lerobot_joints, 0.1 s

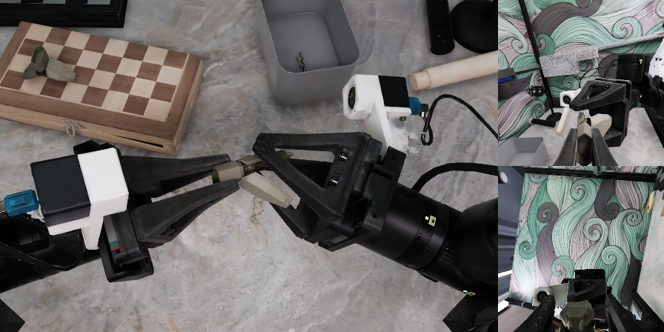R joints 39 70 23 59 -27 92, 229 -20 292, 38 90 21, 16 16 -98, 49. L joints -38 68 25 57 36 4, 210 15 300, 26 -95 20, -93 -30 -21, 14. Camera 56 2 630, 44 -3 -90, -2 -100 2
{"right_j1.pos": 39.1, "right_j2.pos": 69.8, "right_j3.pos": 23.4, "right_j4.pos": 59.4, "right_j5.pos": -27.3, "right_j6.pos": 91.6, "right_grip.pos": 53, "left_j1.pos": -37.8, "left_j2.pos": 68.0, "left_j3.pos": 24.7, "left_j4.pos": 57.2, "left_j5.pos": 35.7, "left_j6.pos": 4.0, "left_grip.pos": 15}

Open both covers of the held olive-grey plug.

{"right_j1.pos": 38.8, "right_j2.pos": 69.6, "right_j3.pos": 23.6, "right_j4.pos": 58.9, "right_j5.pos": -27.4, "right_j6.pos": 91.9, "right_grip.pos": 54, "left_j1.pos": -38.0, "left_j2.pos": 67.8, "left_j3.pos": 24.5, "left_j4.pos": 56.8, "left_j5.pos": 35.4, "left_j6.pos": 4.1, "left_grip.pos": 0}
